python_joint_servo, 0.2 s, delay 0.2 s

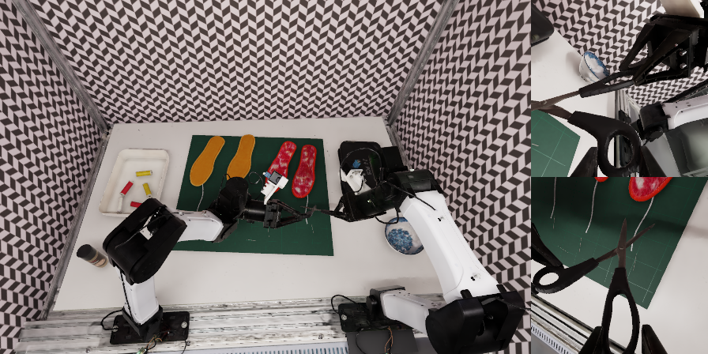R joints 6 69 65 -70 -24 -5, 231 -213 180, 19 43 -88, 27 -89 -37, 29. L joints -42 109 49 51 57 -45, 237 -98 154, -16 -98 -8, -60 3 80, 33. Camera -94 8 877, 54 -3 -84, -5 -100 1
right.servo_j([0.096, 1.206, 1.129, -1.221, -0.420, -0.093])
right.gripper.move(0.029)
left.servo_j([-0.741, 1.903, 0.855, 0.892, 0.988, -0.786])
left.gripper.move(0.033)

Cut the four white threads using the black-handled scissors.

right.servo_j([0.092, 1.206, 1.072, -1.213, -0.443, -0.128])
right.gripper.move(0.000)
left.servo_j([-0.737, 1.931, 0.819, 0.947, 1.036, -0.768])
left.gripper.move(0.000)
